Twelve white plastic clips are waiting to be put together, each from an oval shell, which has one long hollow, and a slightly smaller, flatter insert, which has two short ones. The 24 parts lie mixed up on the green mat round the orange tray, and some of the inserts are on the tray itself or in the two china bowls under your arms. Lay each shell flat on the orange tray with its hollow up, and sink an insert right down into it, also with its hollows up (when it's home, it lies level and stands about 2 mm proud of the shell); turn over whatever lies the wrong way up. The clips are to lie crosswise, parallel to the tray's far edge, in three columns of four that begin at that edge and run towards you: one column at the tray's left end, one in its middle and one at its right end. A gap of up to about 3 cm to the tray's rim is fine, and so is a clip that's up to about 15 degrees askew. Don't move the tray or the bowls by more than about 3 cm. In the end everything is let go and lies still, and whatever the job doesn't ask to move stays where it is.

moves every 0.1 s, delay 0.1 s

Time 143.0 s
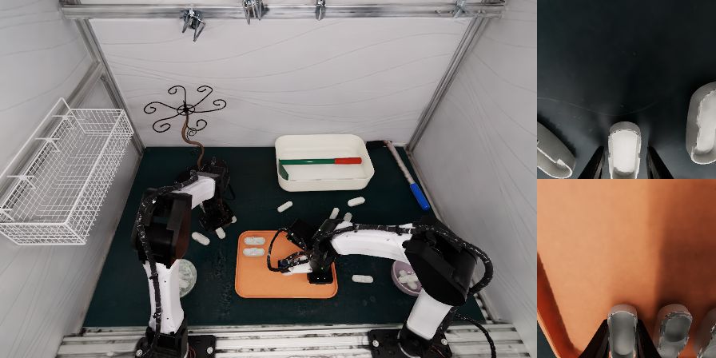C549 R539715334502600500501500600023 L460716376499600499582501557038

hold
R500500500501500500514 L500500499500501499479
R500500500500500500510 L500500499500501499479
R500499500500500500506 L500500499500501499488
L501499500500501499495
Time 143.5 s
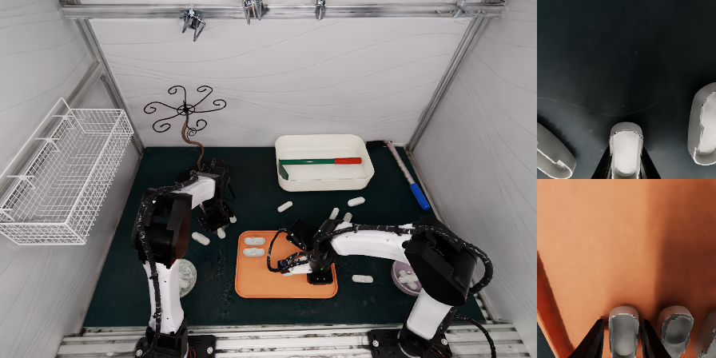C549 R539715334501600500500500600033 L460716375499600499582501557023

L501500499500501499495
L502499500500501499495
L501499500500501499505
L501499500
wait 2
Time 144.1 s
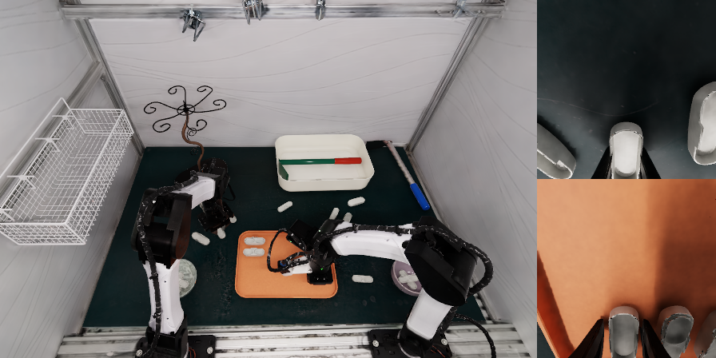C549 R539715334501600500500500600033 L460716376499600499583501556023

hold
hold
hold
hold
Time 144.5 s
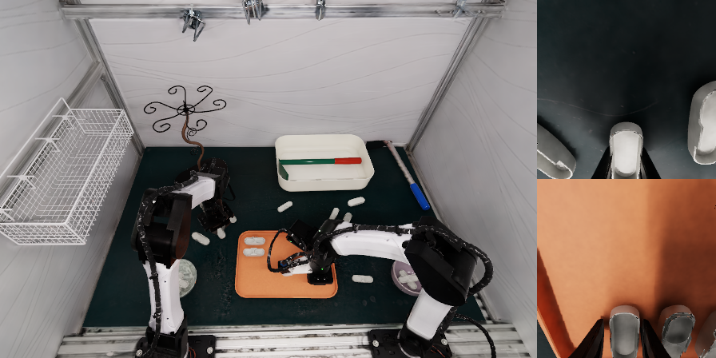C549 R539715333502600500500500600033 L460716376499600499583501556023

R499499502
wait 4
R500497500 L500497500
R500495500 L500494500
R500488500 L500487500
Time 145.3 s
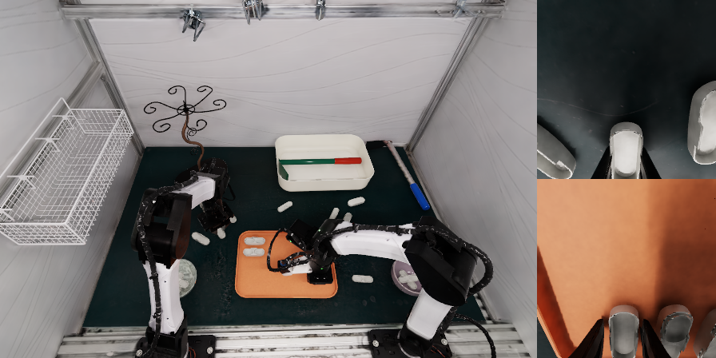C549 R538715334502600500500500600033 L460716376500600499583501556023

R500481500 L500479500
R502473499 L500469500501502500500
R505467499 L500460503502505501500
R511466498501499501500 L500456505503510501500
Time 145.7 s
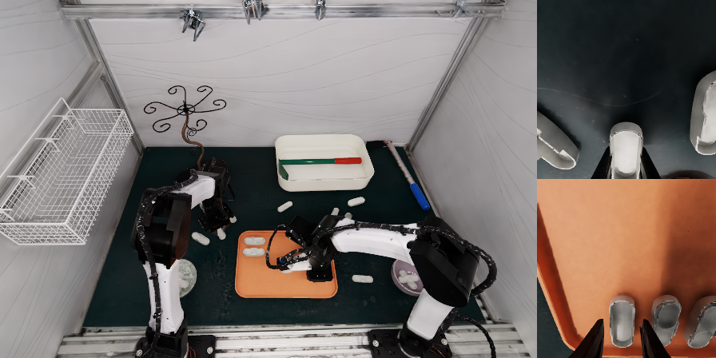C549 R538709334501600501500499600033 L461713374501600497584501555023

R517469497500498500500 L501456503503515501500
R524476496499497499505 L501466498502520501500
R528482496499496498505 L502474494501525501500
R534488495499496499500 L505481492502528501500
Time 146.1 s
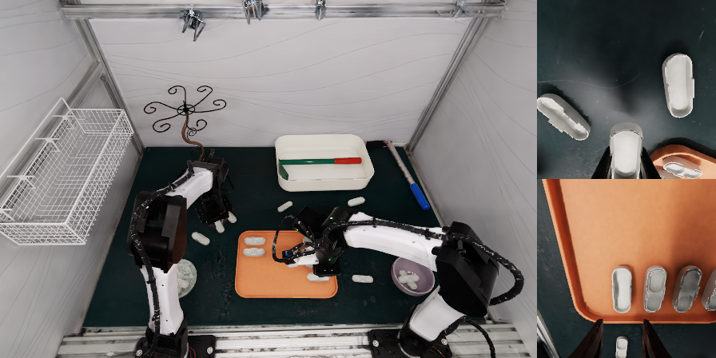C549 R544699335500600502501498600037 L461704374501600497592500538023

R539492494499495499500 L509484492503530501500
R545496492498495498500 L512486490503530501500
R546498492498494498500 L513489487502530501500
R546498492498494498500 L513492485502530501500
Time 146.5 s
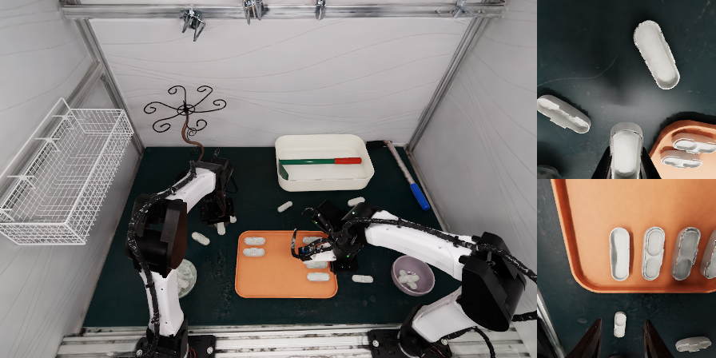C549 R555697335500600502501498600037 L465703371501600498599499514023

R547498491498493499500 L514492484502530501500
R546498491498493499500 L515492485503530501500
R546499490498492499500 L516491487504530500500
R545499489498491499500 L516491488504529500500
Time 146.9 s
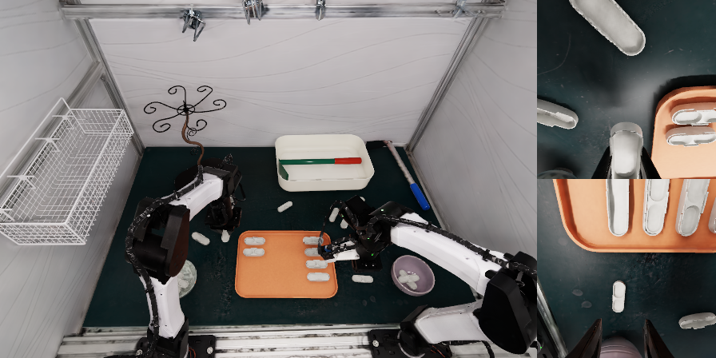C549 R569695335500600503501497600037 L471703364500600496599499484023

R544500489497491499500 L515492488505529500500
R543500489497491499500 L516492489505529499500
R543500489497490499500 L516492489505529499500
R542500488496490499500 L516492490505529499500
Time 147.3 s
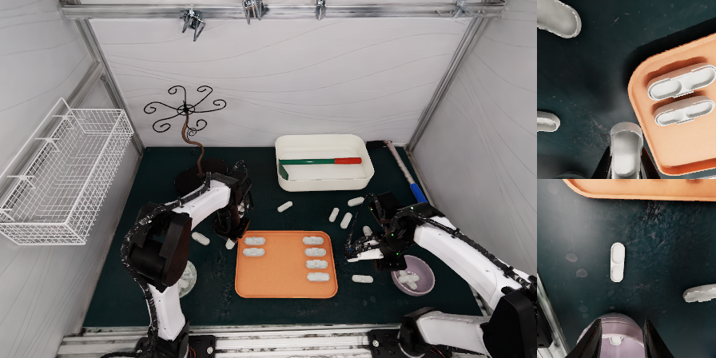C549 R584693335501600503500497600037 L476703358500600496590498457023

R541500488496489500500 L517492490505529499500
R538501488496489500500 L517493489504529499500
R536500488497489500500 L517493489504529499500
R530500489497489501500 L517493489504529499500
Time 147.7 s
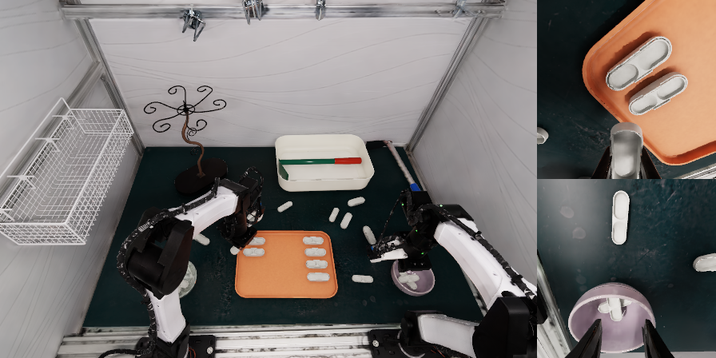C549 R599692334502600502498498600037 L482703353500600496574497433023

R526499491498489501500 L517493488505529499500
R520499493498489501500 L517493489505529499500
R515498495498490501500 L516493490505529499500
R510500497499491501500 L514495493504529499500
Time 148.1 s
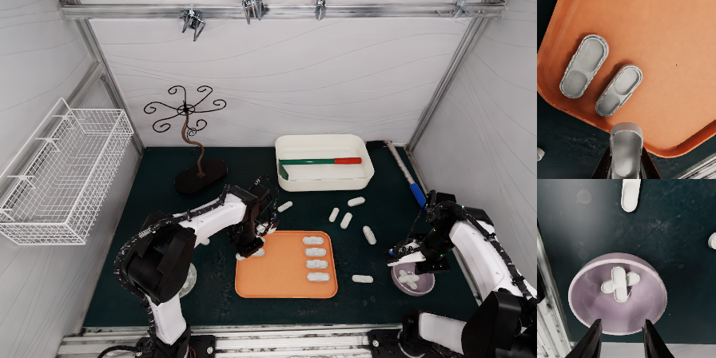C549 R607691332502600501494499600037 L487703347500600496552497415023

R506503496498492502500 L512497494504529499500
R502508496498494502500 L510501496504529499500
R499513497498495502500 L508505498504530498500
R498517498498496501500 L507507501505526498500
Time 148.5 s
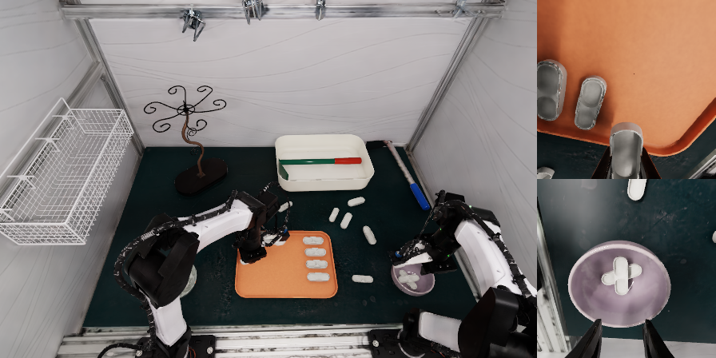C549 R609692332502600501489499599037 L490705343499600496526496404023

R498520497498497501500 L505508504505521498500
R498519497 L505507506505517498500
R499514498 L505503507505512499500
R499513498 L504504507504509499500
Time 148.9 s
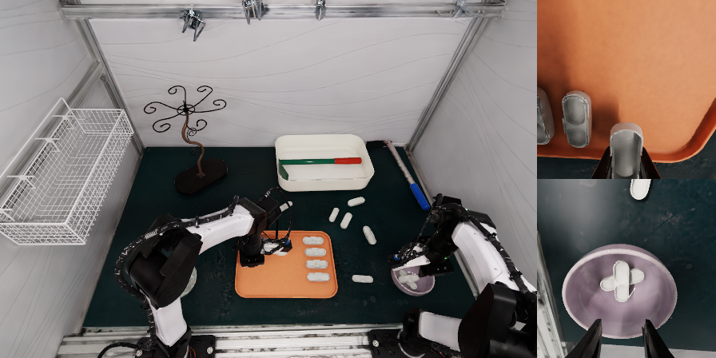C549 R609696332501600501489500599037 L491708343500600497509497400023

R498513498 L503505506503508500500
R498515496 L502508505503507500500
R498513496 L501507504502506500500
R498512497 L501507504502504501500
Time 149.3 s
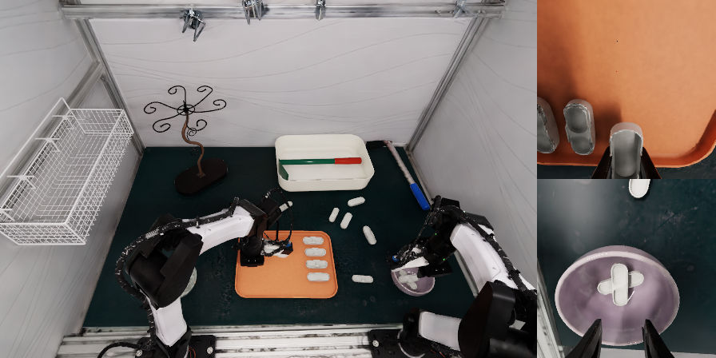C549 R609698332502600501489499599037 L491709343501600499502499400023

R498511497 L502507504502503501500
R498510496 L501506504
R498509495 L501505503
R498508495 L501504503
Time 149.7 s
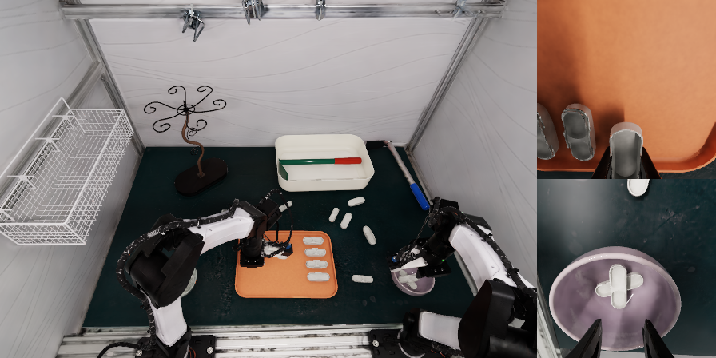C549 R609699333502600502489499599037 L491710344501600499501499400023

R498507495498498501500 L501503503
R498507495498498502500 L500503503
R498507495498498502500 L500503503
R497506495 L500503502
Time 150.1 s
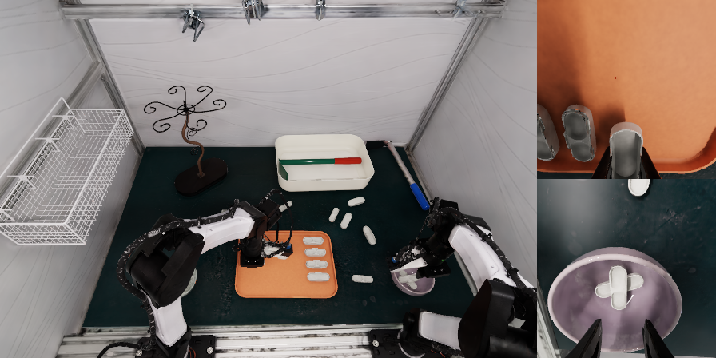C549 R609700332501600501487499599037 L491710344500600500500500400023

R498503497 L501502502
hold
hold
hold
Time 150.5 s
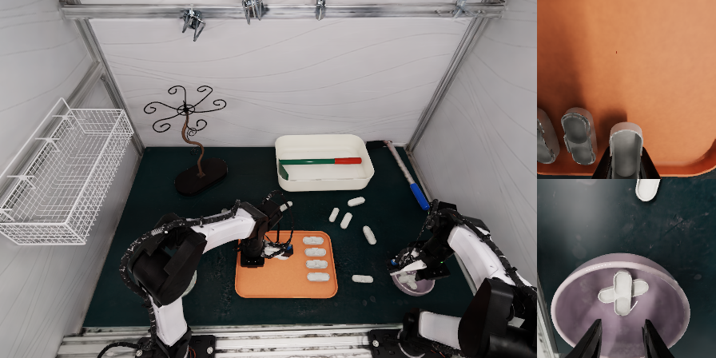C549 R609700331500600500486500599037 L491711344500600500500500400023

hold
R500502500 L500501500
R501504500500501499500 L500503500
R501507500 L500505500
R501509500500502499500 L500507499
R502510501 L499509498
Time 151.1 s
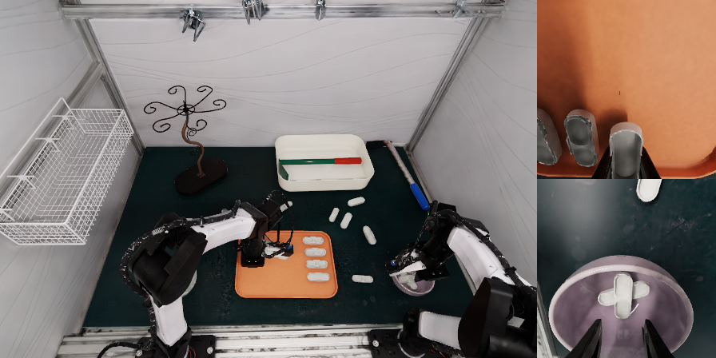C549 R608702331500600500486500599037 L492712345500600501500501400023

R502511501 L499509498
R502511502 L500508498
R502511502 L500508499
R503510503 L500506499
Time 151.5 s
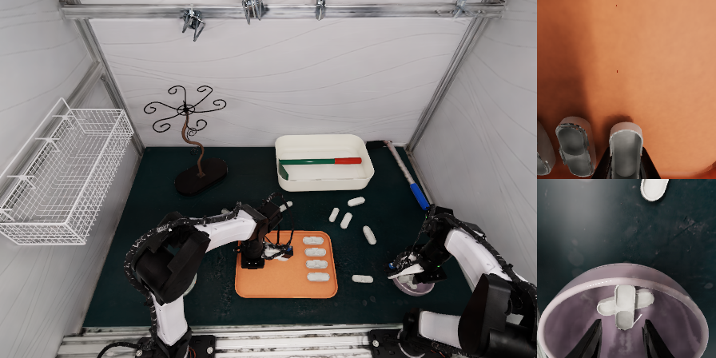C549 R608706331500600499486501599037 L492714344500600501499501400023

R503510503 L499504499
R502507502 L499502498
R502507502 L499501498
R502507502 L499501498
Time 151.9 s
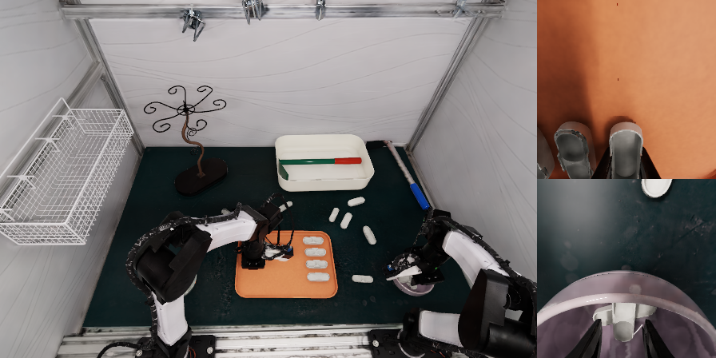C549 R608708331500600500486500599037 L492715345500600501499501400023

R502506502 L498501498
R502506501 L499501498
R502505501 L499501498
R502504501
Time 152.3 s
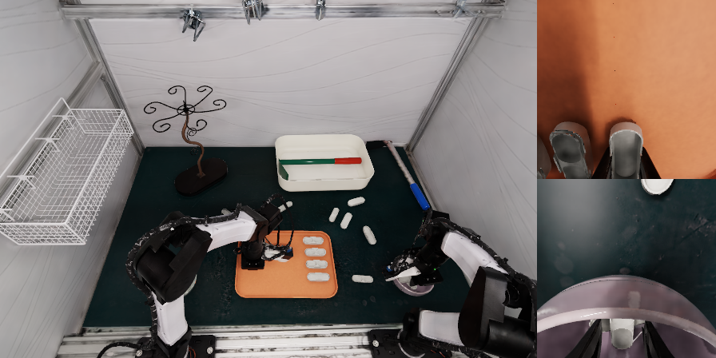C549 R609710331500600500486500599037 L492715344500600500499500400023

R501502501
hold
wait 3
R502501501
R502501501
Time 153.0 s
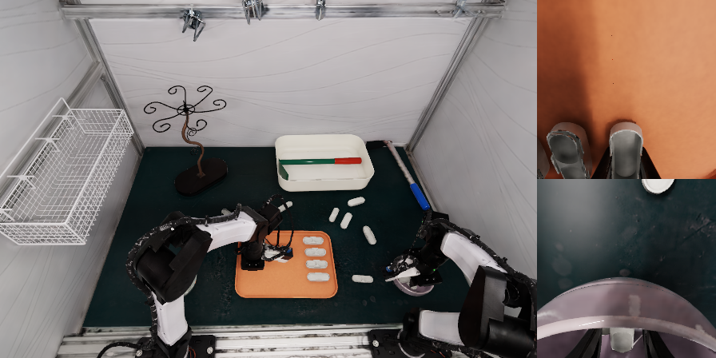C549 R609711331500600500487500599037 L492715344500600500499500400023

R502501501500502500474 L500499501500500499514
R502500501500501500474 L500499501500500500510
R501501500499501500485 L500499500500500500506
R501500499499501500495
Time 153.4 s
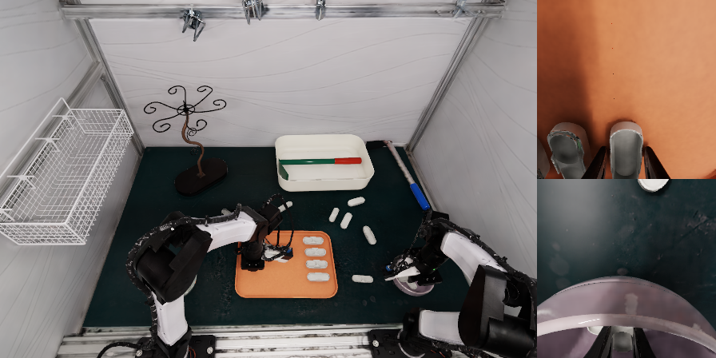C549 R609711331500600500488500599018 L492715344500600500499500400034

R501500499499500500495
R501500499499500500495
R501500499499500500505
R501498499 L500497500
R501495499 L500495500
R501488499 L500488500
R501480499 L500482500
R501471499 L502473503501499498500
R500465498 L505466507502497497500
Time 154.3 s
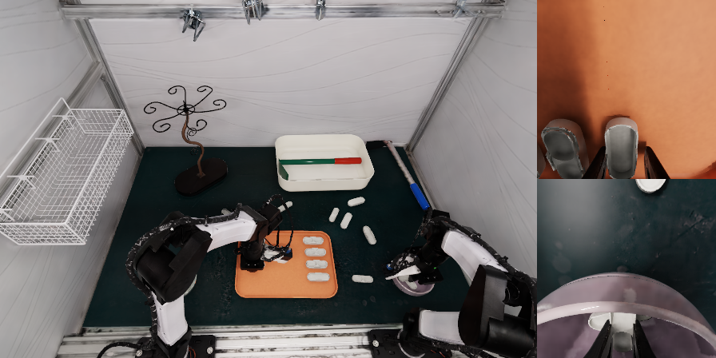C549 R609708332500600500488500599018 L491713343498600499499499400034

R500462496 L507465512502495496500
R499462493 L509467514502494495500
R496465492498501500500 L510475518501492494505
R492467491 L510480522501489494505
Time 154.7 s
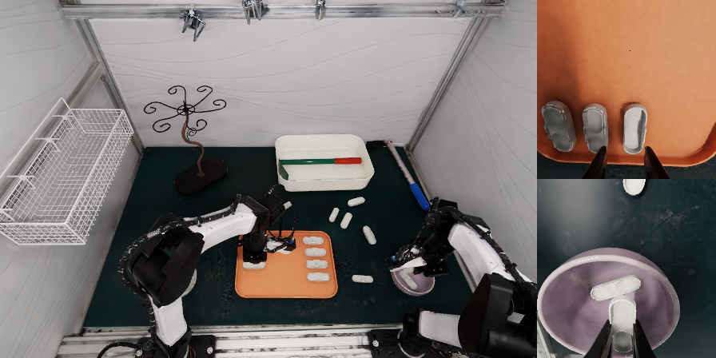C549 R609698334500600502489499599018 L494705347502600502503502400035

R484474491498502500500 L514486530501488493500
R477479492 L517493535500488493500
R469486493498503500500 L519499538499488493500
R464489495499504500500 L520501540499488494500
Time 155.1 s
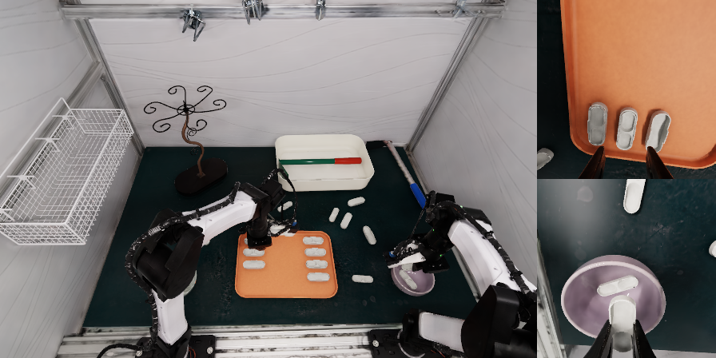C549 R603693333500600500488500599018 L499701358509599505513504401037

R473490496500505500500 L515499529499491495500
R472491497501506500500 L515498527500492495500
R467491498501507500500 L514498526500492495500
R463491499501505500500 L515499529500491495500
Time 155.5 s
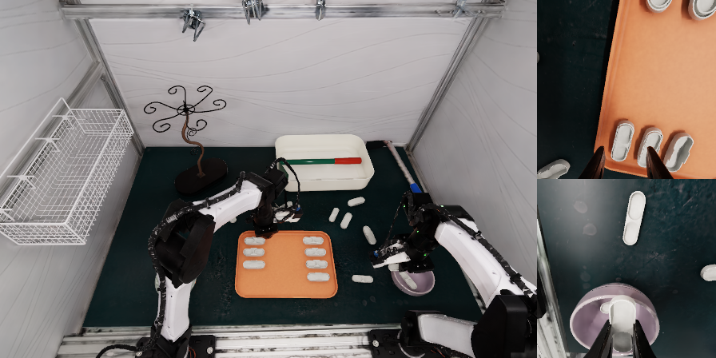C549 R592693332500600499489501599018 L503700367512599507521504402037

R461491500501506500500 L514500531500491495500
R461492502501507500500 L513501530500491495500
R457493503501507500500 L514500531500491494500
R471493503502507500500 L510500522499493496500
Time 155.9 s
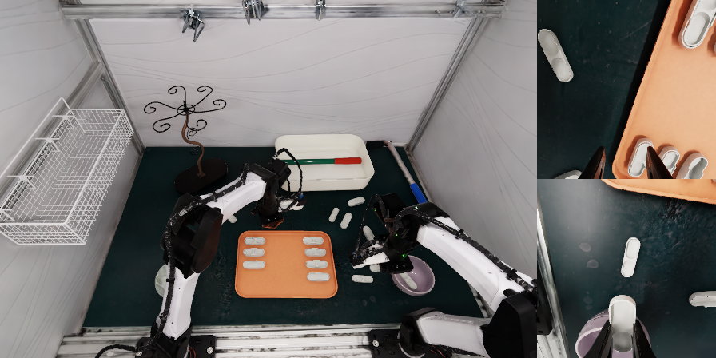C549 R579693332501600498489502599018 L508700376516598510529505404037

R470492506503507500500 L511500522499493496500
R466492506503507501500 L511501524499493496500
R456492507503505501500 L514501529499492495500
R467493506503505501500 L509502522499494496500
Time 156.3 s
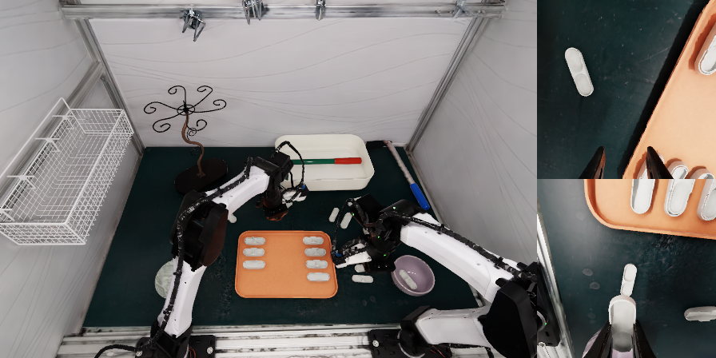C549 R568693332502600498492502600018 L511699383519597512534504406037

R467493507503505502500 L508502522499493496500
R464492507503505502500 L509502523499492495500
R460492507503504502500 L512501527500492495500
R457493507503504502500 L512502528500491494500
